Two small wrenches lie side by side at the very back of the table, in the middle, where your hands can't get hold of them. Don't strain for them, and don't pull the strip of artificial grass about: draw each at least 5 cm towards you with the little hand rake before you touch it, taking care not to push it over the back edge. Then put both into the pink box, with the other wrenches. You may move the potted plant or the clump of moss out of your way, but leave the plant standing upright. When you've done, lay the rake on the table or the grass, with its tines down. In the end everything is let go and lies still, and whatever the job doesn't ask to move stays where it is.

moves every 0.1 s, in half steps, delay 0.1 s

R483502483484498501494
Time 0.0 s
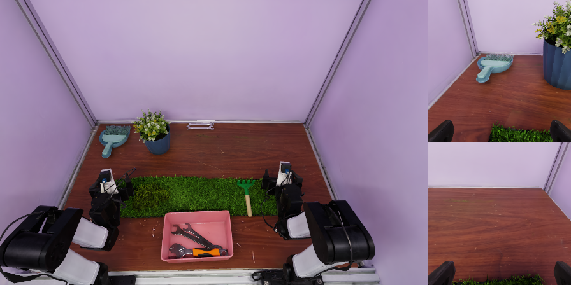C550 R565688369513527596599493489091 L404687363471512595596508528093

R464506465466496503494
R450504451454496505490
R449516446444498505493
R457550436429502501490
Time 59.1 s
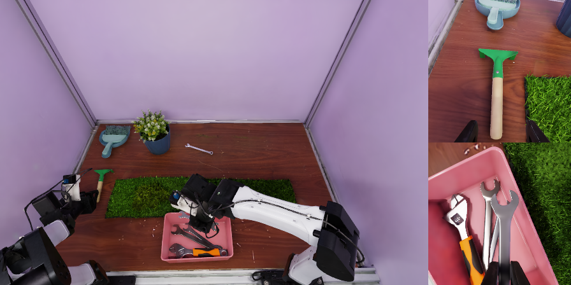C550 R487682317473595512537499593010 L382698352499554584599489508046

R482458491509502519490
R482460491507502519490
R482460491507502519490
R484460490507502519490
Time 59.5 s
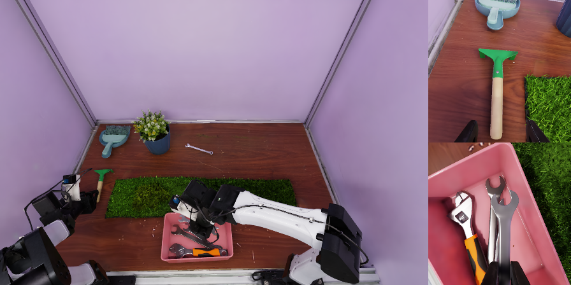C550 R487683314472595512538499593010 L382698352499554584599489508046

R483458495507502519490
R484456499507500519490
R483456505509500519490
R483456505509500519490
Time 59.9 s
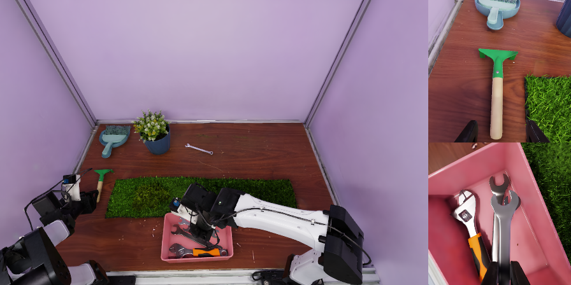C550 R487683313472595513538499592010 L382698352499554584599489508046

R483456505509500519490
R483456505507500519490
R483460505507500517490
R487474504504500510490
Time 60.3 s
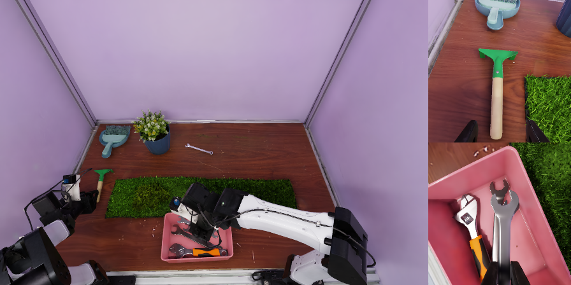C550 R486679313467593516538498592010 L382698352499554584599489508046

R490488504
R492494501
R494494501
R494496501
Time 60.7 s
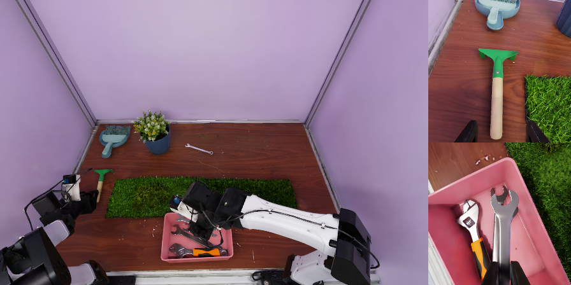C550 R485678314465592516538498592010 L382698352499554584599489508046

hold
hold
R500504500
R502506500
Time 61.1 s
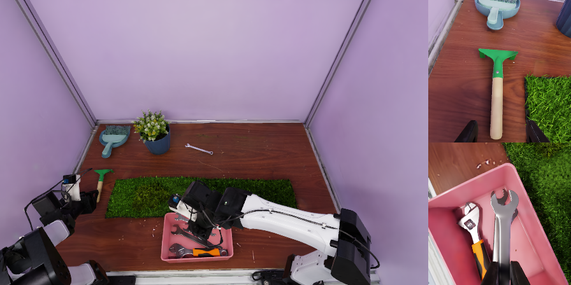C550 R485677314464592517538498592010 L382698352499554584599489508046

R502506500
R502504500
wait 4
R504532501
R505560503499498496490
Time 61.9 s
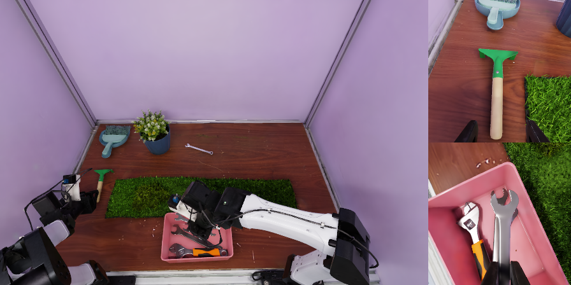C550 R485678314465592516538498592010 L382698352499554584599489508046

R507570503497496494490
R507584505497496492490
R504582510499496496490
R501572508
